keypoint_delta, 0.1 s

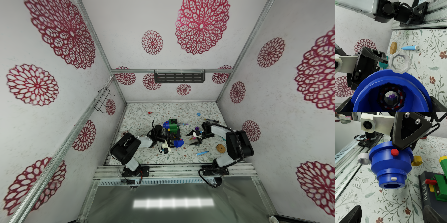R 173 753 337, -94 29 -18, -22 -9 97, 71. L 69 753 314, 96 20 -19, -25 93 -26, 84. Camera 878, 0 76 65, 100 0 0

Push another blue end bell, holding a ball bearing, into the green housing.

R468503498499501500499495508 L500500500510462510490538489
